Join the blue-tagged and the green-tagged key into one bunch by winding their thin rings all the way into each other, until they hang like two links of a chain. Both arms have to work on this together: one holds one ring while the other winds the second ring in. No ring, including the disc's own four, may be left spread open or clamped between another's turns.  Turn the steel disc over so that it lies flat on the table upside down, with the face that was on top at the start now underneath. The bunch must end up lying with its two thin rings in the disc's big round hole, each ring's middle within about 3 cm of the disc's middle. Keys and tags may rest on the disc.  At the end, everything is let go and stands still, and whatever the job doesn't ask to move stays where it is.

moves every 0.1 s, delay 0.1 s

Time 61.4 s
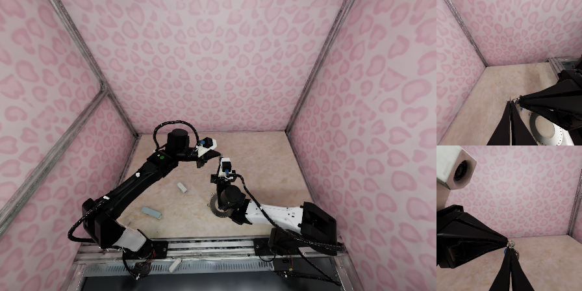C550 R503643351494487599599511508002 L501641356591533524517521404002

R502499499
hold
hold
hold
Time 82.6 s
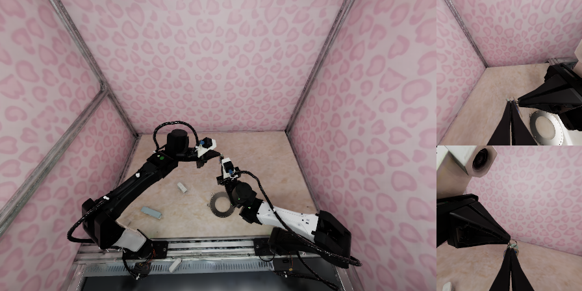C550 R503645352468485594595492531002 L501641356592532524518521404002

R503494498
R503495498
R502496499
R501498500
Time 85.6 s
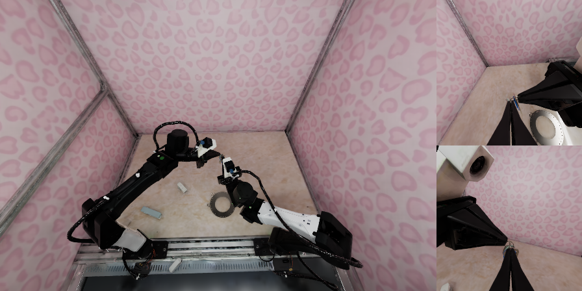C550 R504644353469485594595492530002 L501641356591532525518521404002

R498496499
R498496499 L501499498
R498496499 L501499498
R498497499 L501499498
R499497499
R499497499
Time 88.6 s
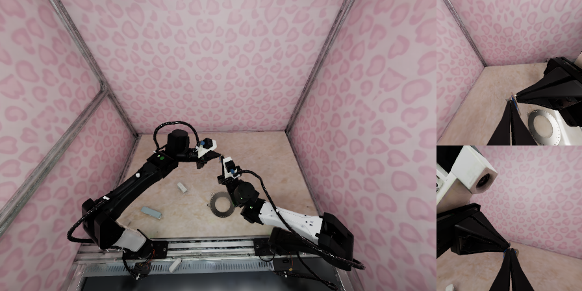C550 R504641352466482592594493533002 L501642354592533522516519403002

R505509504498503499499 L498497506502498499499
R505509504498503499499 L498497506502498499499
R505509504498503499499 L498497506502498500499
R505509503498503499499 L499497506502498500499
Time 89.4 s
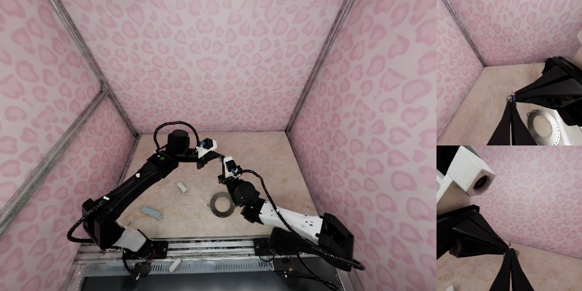C550 R504641352467482592594494533002 L501642355592533522516519403002

R502508501 L499498504
R501508501 L499497504
R500507500 L499497504
R499506500 L499496504
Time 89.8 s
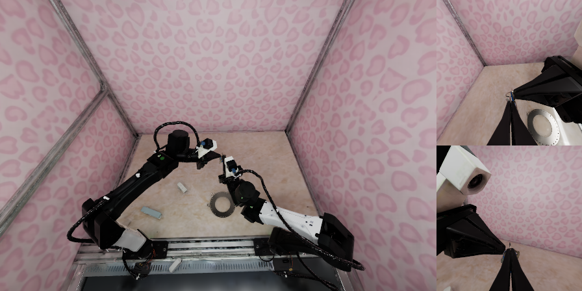C550 R505641353468482593595494531002 L501642355591534522517519403002

R498505500 L499496504
R497503499 L500495503
R495500498 L500495502
R496497498 L500497502
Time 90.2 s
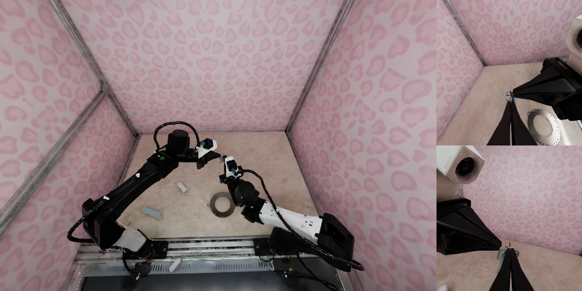C550 R506644353470486594595492529002 L501641355592533523517520404001

R496494498502498502499
R496494497502498502499 L500502501
R496494497502498502499
R497494497502498502499
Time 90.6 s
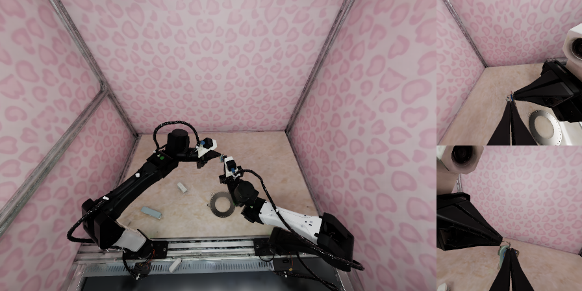C550 R506644354470486594595492529002 L501641355592533523517521404001

R497494498502498501499 L500502501
R497495498
R497495498 L500502501
R497495498 L500502501
R497495498 L500502501
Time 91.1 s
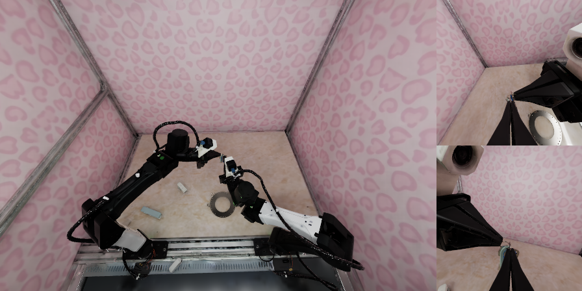C550 R506644353470485594595493529002 L501641355592532523517521404001

R498496498 L500502501
R497496498 L499503501
R498496498 L499503501
R498496498 L499503502
R498497498 L499503501
R498497498 L500503501
R498497498 L500503501
R498497499 L500503500
R498497499 L500503500
R498497499 L500503500
R498497499 L499503501
R498497499 L499503501
R500499498 L500503500
R503501498 L500503500
R504502494 L500503500
R504502491 L500502501
R504501492
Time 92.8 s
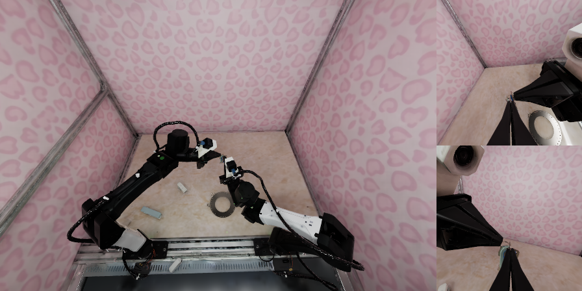C550 R507644353469485594595492530002 L502641354592532521515520403002

R501500494500497500499 L499501503
R498499496499494498499 L498501504
R496498496499490496499 L498501504
R494497497499488495499 L498501505
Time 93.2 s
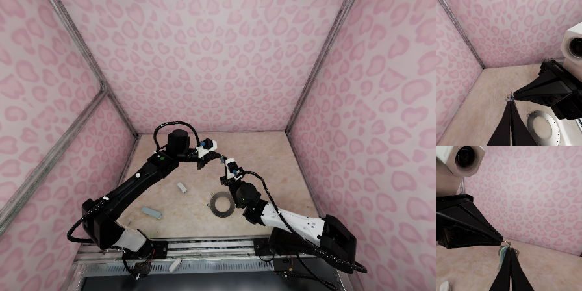C550 R507644352467485593594491532002 L502641353593532520514520403001

R494498498499490497499 L498501505
R493498499499493499499 L498501505
R493498501499494500499 L499501505
R494496501499495500499 L499500504
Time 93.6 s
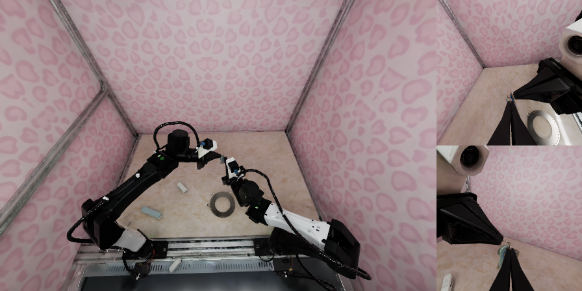C550 R507644352462486591592488537002 L502641354592533521515520403001

R494496501499496500499 L499500504
R494495500499496501499 L500499503
R495495500499497501499 L500499502
R495495499500497501499 L500499502
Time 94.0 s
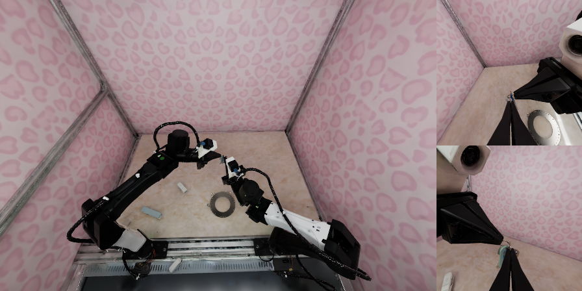C550 R507644352461487591592488538002 L502641354592533522516520403001

R495495499500497501499 L500499502
R495495499500497501499
R495495499500497501499
R495495499500497501499
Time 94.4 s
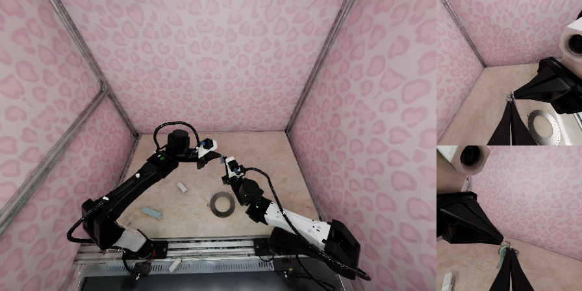C550 R507644353461488591592488538002 L502641354592533522516520403001

R495495499500497501499
R495495499500497501499
R495495498500497502499
R495495498501497502499
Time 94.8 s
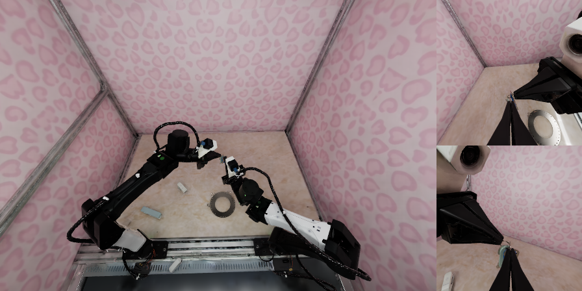C550 R507644353461488591592488538002 L502641354592533522516520403001

R495495498501497502499
R500498503501497502499
R505500507501497502499
R506500507501497502499
R508499505 L501498499
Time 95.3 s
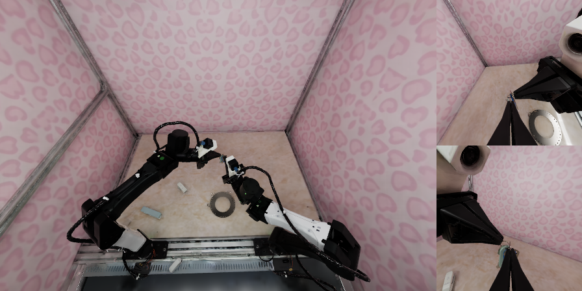C550 R506644354457488589590488542002 L501641355591533524518521404001

R508500503 L502498497
R509501501 L502499497
R510502497500503501499 L502499496
R510503493500503501499 L502499496
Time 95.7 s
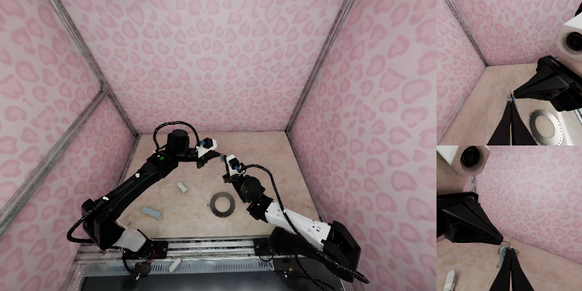C550 R506644354455487589589488543002 L501641356591533524518521404001

R507502492500503501499 L502499497
R502502493499504501499 L502500498
R502503495499504500499 L501500501
R499502495499503500499
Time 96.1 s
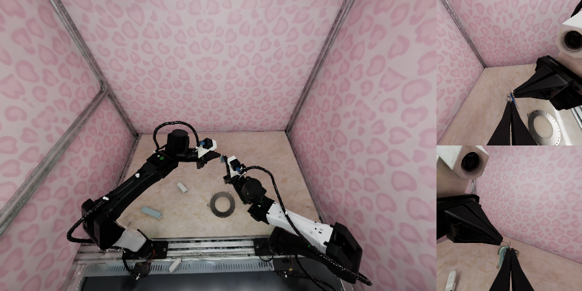C550 R507644352457486589590489542002 L501641354592532521515520403001

R496501495 L500500502
R495500495 L500500503
R495499497 L500500504
R495498499 L500500504
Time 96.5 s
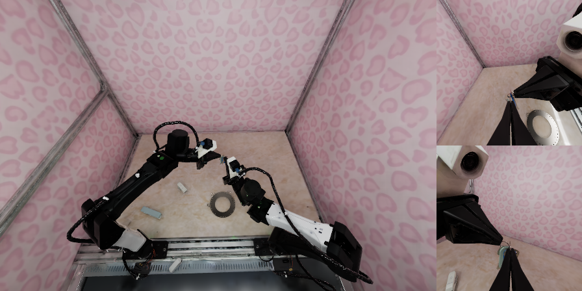C550 R507644352459487590591490540002 L501641354592533520514519403001

R495498500 L500499504
R495497501 L501499504
R495498501 L501499503
R496497500 L501499503
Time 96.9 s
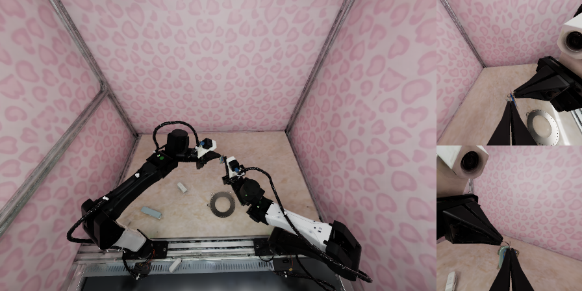C550 R506644352459487590591490540002 L501641354592533521515519403001

R496497500 L502499503
R497497499 L502499503
R497497499 L502499502
R497498499 L502499503
R497498499 L502499503
R497498499 L502499503
R497497499 L502499502
R497497499 L502499502
R497498499 L502499503
R497498499 L502499503
R497498499 L502499503
R501497502 L502499503
R504496504 L502499503
R507496506 L502500502
R511495508 L502500502
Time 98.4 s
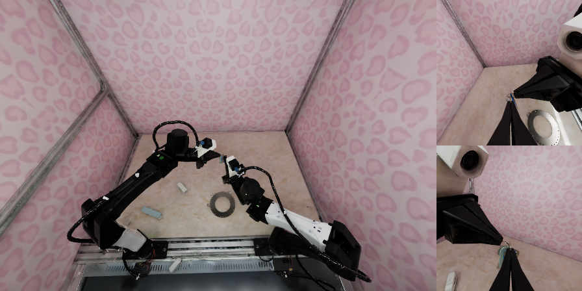C550 R506644353457487590590489541002 L501641355592533522516520403001

R511496504
R511497501
R511497496500504502499
R511498493500504502499
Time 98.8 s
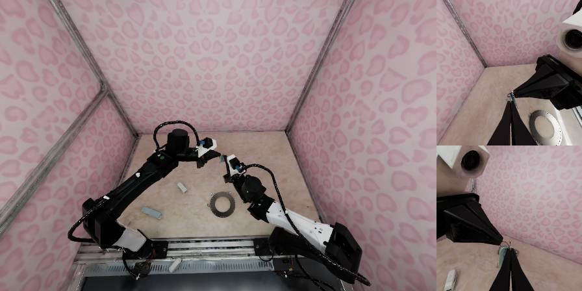C550 R507644354455488588589488544002 L501641355592532523516521404001

R510499491500504502499
R510500489500504502499
R509500491501503502499
R504501492501503502499 L497501503
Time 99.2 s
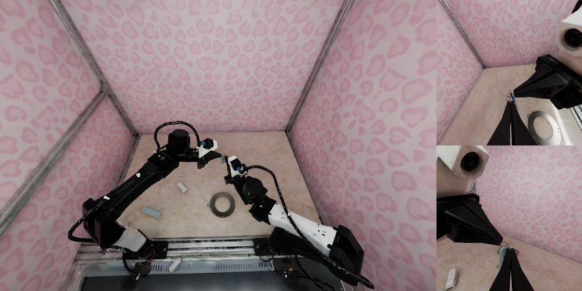C550 R508643352456488589590488543002 L503641354593532520514520403001

R500502494 L496501505500497501499
R500502495 L496501505500497501499
R497502495 L496501506501496501499
R494502495 L496500506501496500499
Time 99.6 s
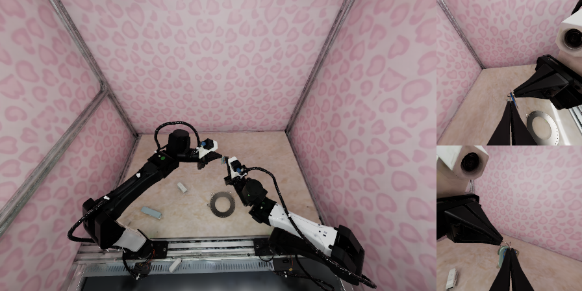C550 R508643351458488590591489541002 L503641353593532519513520403001

R494501495 L496500507501496500499
R494501494 L496500506501496500499
R495501494 L496501506501496501499
R495501494 L496501506501496501499
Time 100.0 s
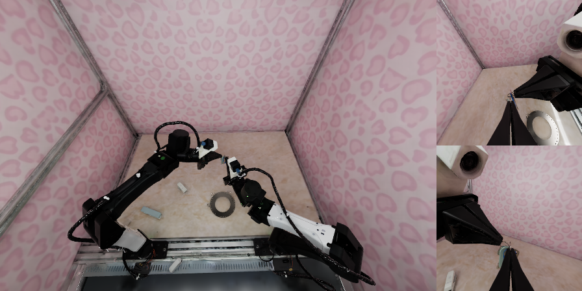C550 R508643351460488591592489539002 L503641353593532519513520403001

R495501494 L496501506501496500499
R495501495 L496501506501496500499
R495501495 L496501506501496500499
R495502495 L496501506501496501499
R495502495 L496501507501496501499
R495502495 L496501507501496501499
R495502495 L496501507501496501499
R495502495 L496501507501496501499
R495502495 L496501506501496500499
R495502495 L496501507501496500499
R499501497 L496501507501496501499
R502500500 L496501506501496501499
L496501507501496501499
R505500502 L496501506501497501499
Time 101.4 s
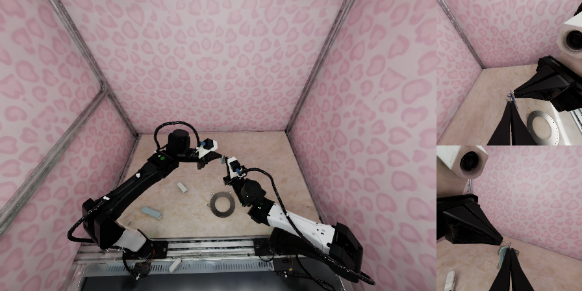C550 R508643351459487591591489539002 L502640353593532520514520403002

R507499503 L497501505501497500499
R509499504 L497501505
R511499504 L497502504
R513499505 L497502503
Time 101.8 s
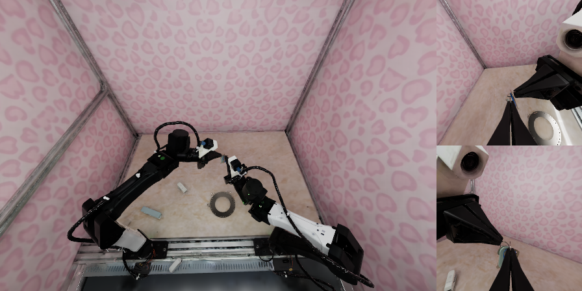C550 R508643352456487589590488543002 L502640354592532522515521403002

R515499506 L497503502
R515499505499504501499 L497503501
R515499504499505501499 L497502500
R518503508498509501499 L502497492499504499499
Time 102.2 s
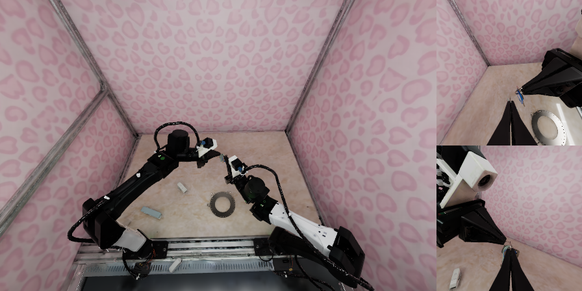C550 R506641350448484584585488551002 L500642358590534529522523405002

R522508513496513500499 L505495487498507498499
R525509515496515500499 L505495487498507498499
R526509516496516500499 L505495487498506498499
R525509516496516500499 L504495489499505499499
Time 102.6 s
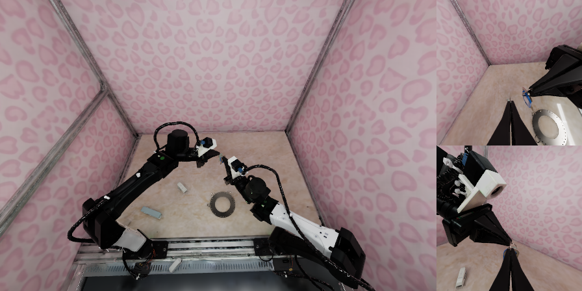C550 R505640350445484582584488553002 L500642357591533527520522405002

R523509514496515500499 L502496493499503499499
R520509512496513500499 L502496495
R516508509497510500499 L501496496
R512506507498508500499 L501496498
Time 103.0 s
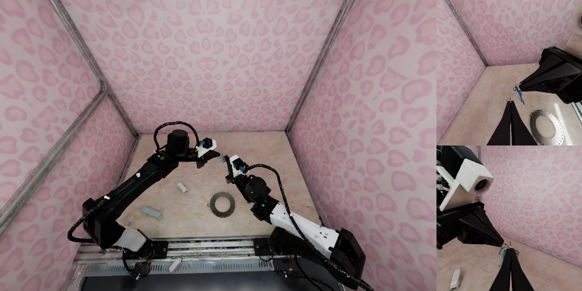C550 R509641352452485586588489547002 L501642356591533524518520404002

R508505504498506500499 L500496499
R505505502499504499499 L500497500
R502504501 L499498500
R500504500
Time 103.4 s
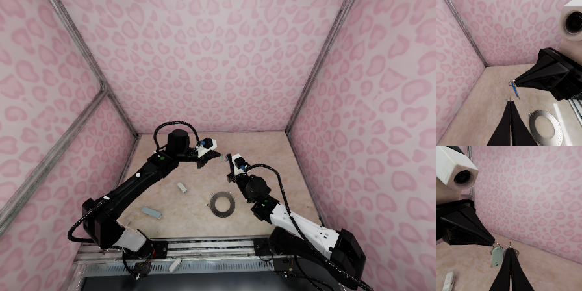C550 R511642354457486589590490542002 L501641356592533524518520404002

R499502499
hold
hold
hold
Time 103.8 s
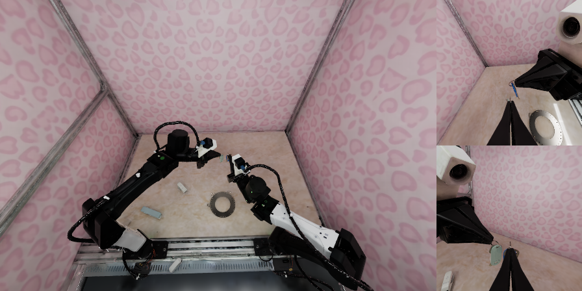C550 R511643354458487590590489541002 L501641356592533524518520404002

R500500493
R501502487
R493502486
R487503489
R487504495
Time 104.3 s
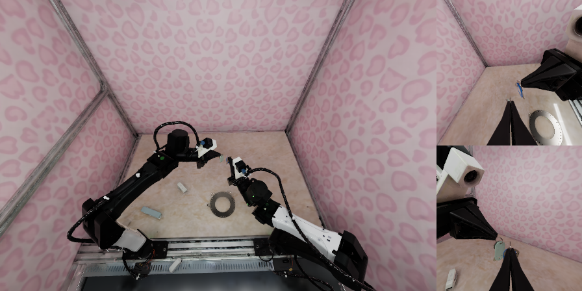C550 R510643349456487589590489543002 L501641356592532524518521404002

R489502500500506501499
R491497502501510503499
R491495503502511504499
R495489504503513505499
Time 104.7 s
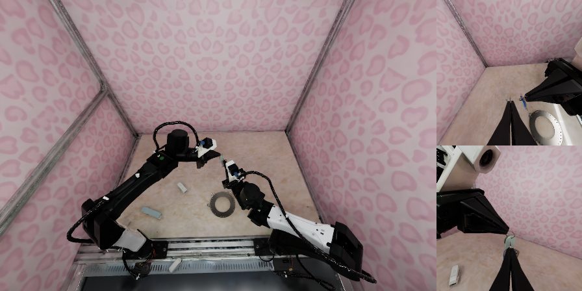C550 R505648349459490591591487539002 L501641355592532524518521404002

R499483504504512507499
R501479505504509507499
R502480507504505506499
R502482507503503505499
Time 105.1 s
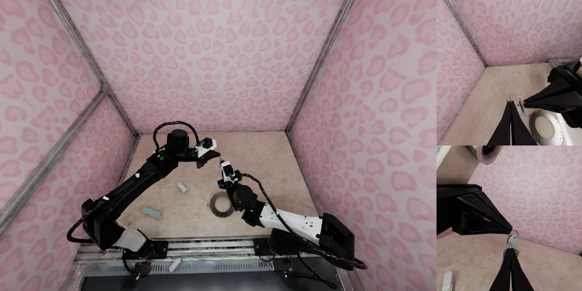C550 R504647350468488594594488531002 L501641356592532524518521404001

R499485506503501504499
R499487505502501503499
R498489503502501503499
R498488502502500503499
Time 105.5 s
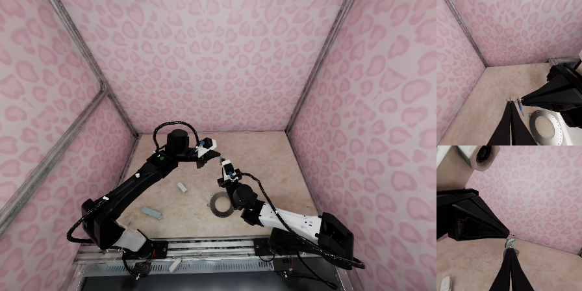C550 R504646351469487594595489530002 L501641356592532524518521404001

R498489502502500503499
R498489502502500503499
R498491502
R499494501
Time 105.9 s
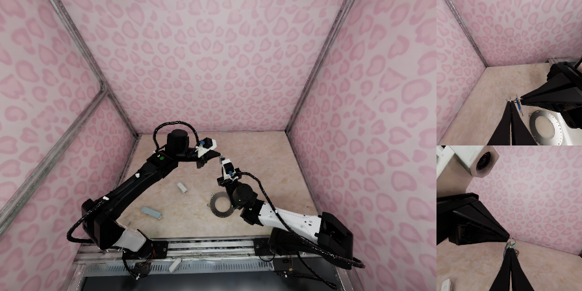C550 R504644351469485594595491530002 L501641356592532524518521404001

R500498501
hold
hold
hold
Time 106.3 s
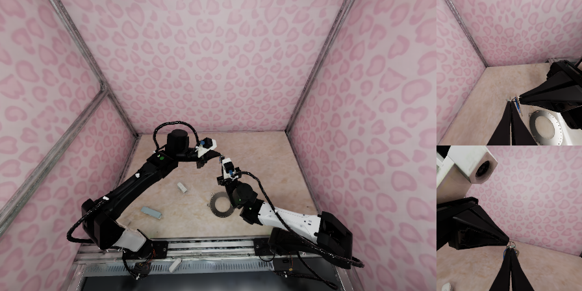C550 R504643351470484594595492529002 L501641356592532524518521404001

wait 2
R499500501
hold
R498500502
R498500502
R499500502
hold
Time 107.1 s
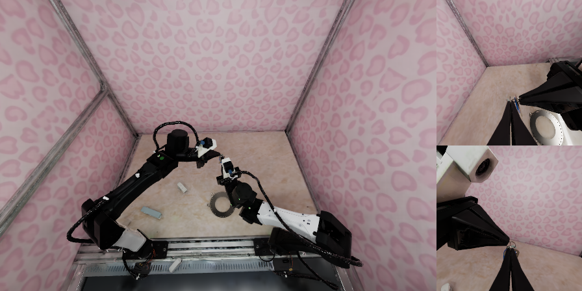C550 R504643352470485594595491529002 L501641356591533525519521404001

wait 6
L501501498
L501501498
L501501498
L501501498
L501501498
R500499500 L501501498
R501499500 L501501498
R501499501
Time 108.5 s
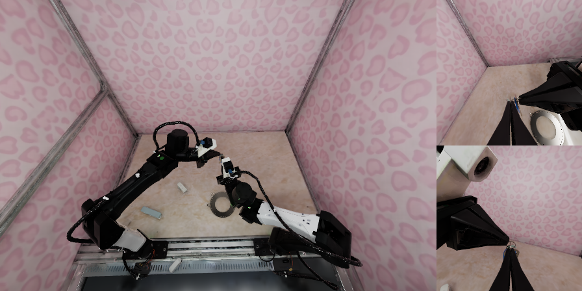C550 R504643352470485594595491529002 L501641356591532525519522404001

R502499501 L501501499
R503499501 L501501498
R504499501 L501501498
R504499501 L501501498
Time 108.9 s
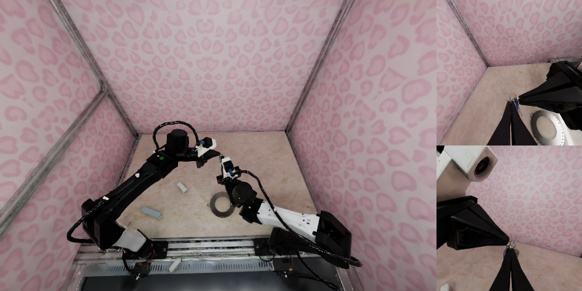C550 R504643353469484594595491530002 L501641356591532525519522404001

R504499501 L501502498
R504499500 L501502498
R504499500 L501502497
R504499500 L501502497
R504499500 L501502498
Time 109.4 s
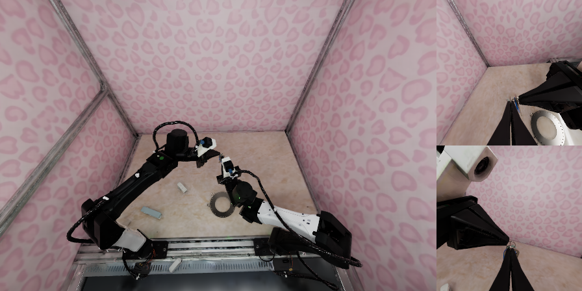C550 R504643353469484594595491530002 L501641357591532525519522404001

R503500500 L501502498
L501502498
L501502499
L501502499
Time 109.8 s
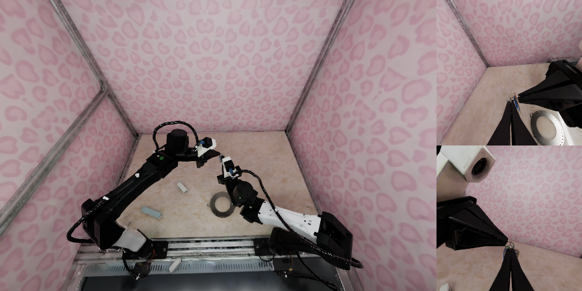C550 R504643353469485594595491530002 L501641356591532525519522404001

L501502499
L501502499
L501501499
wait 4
R501500500499500503499
R502500501499499506499
R502501501498499509499
R503501501498498511499
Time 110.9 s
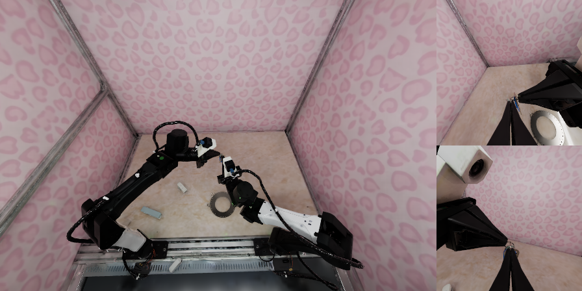C550 R504643353469485594595495531002 L501641356591532525519521404001

R503501501499499509499
R502501501500499506499
R502502501500500504499
R502502501
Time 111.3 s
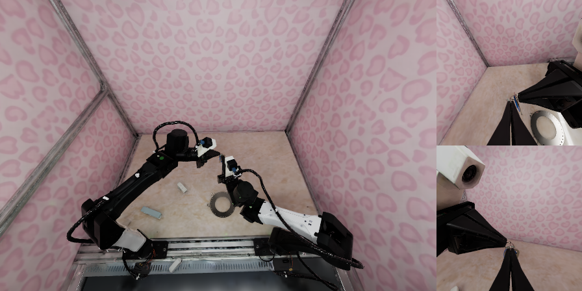C550 R504642353469484594595502532002 L501641356591532525519521404001

R502502501
R502502501
R502502501
R502502501
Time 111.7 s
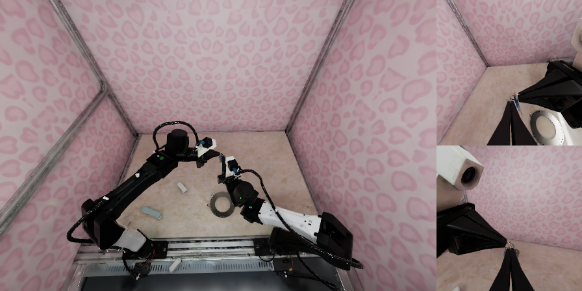C550 R504643352468483593595503532002 L501641356591532525519521404001

R501501502
R501501502
R501501501
hold
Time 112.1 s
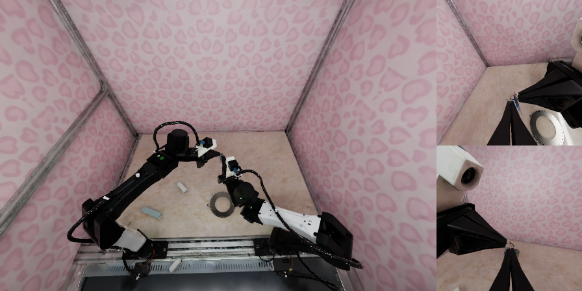C550 R504643353469483593595503532002 L501641356591532525519521404001

hold
hold
R501502501
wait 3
R501502501499500502499
R502502502499499505499
R502503502498499507499
R502503502498498509499
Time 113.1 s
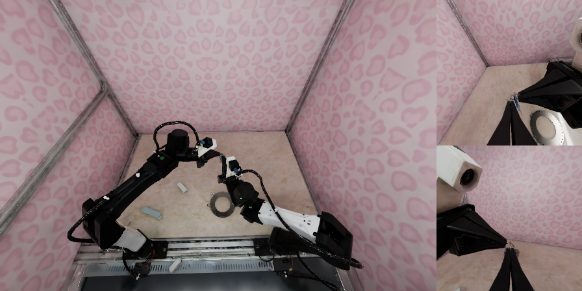C550 R505643353468483593594507533002 L501641356591533525519521404001

R502502502499499507499 L499498499
R502501501499500505499 L499498498
R502501501 L499498498
R502501501 L499498498
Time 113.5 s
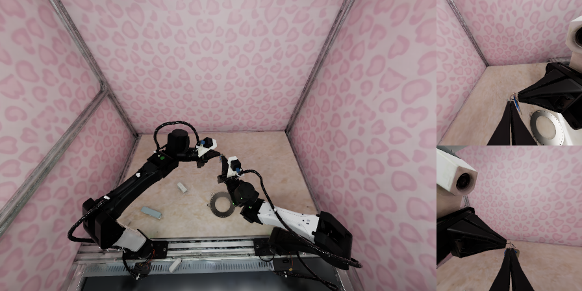C550 R505643353468482593593512534002 L501641357591533525519521404001

R502501501 L499498498
R502502501 L499498498
R502502501 L499498499
R502502501 L499497499
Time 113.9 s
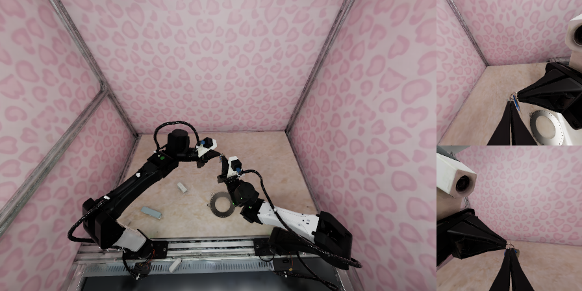C550 R505643353468481593593513535002 L501642356591533525519521404001

R502502501 L499498499
R502502501 L499498499
R502502501 L499498499
R502502501 L500498499
R502502501 L500498499
R502503501499500502499 L500498499
R502504502499500505499 L500498499
R502505502498499508499 L500498499
R502505502498499509499 L499498499
R502505502498499507499 L499498499
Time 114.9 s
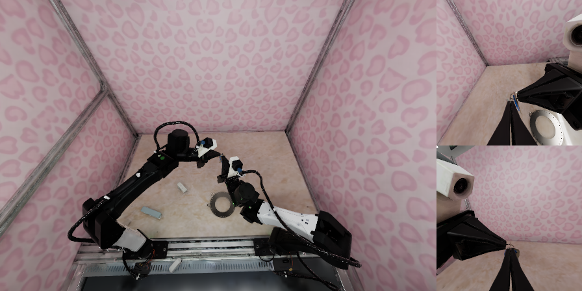C550 R505643353468480593591519535002 L501642356591533525519520404001

R502505502498500504499 L500497499
R502504502 L500496499
R502504502 L500496499
R502504502 L499496499
